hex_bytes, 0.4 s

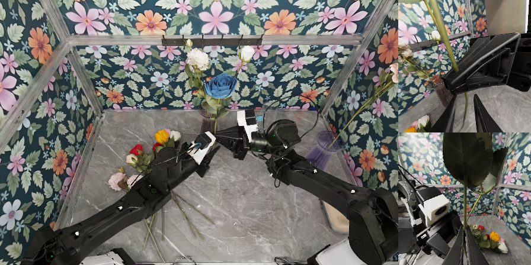R 45 531 422, -99 -14 8, 8 0 100, 4. L 40 584 426, 71 8 70, 67 21 -71, 29. Camera 886, 0 77 63, 100 0 0

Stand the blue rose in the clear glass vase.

9C49117307A681F7EDFE67C97FD6488257D57F5ACF
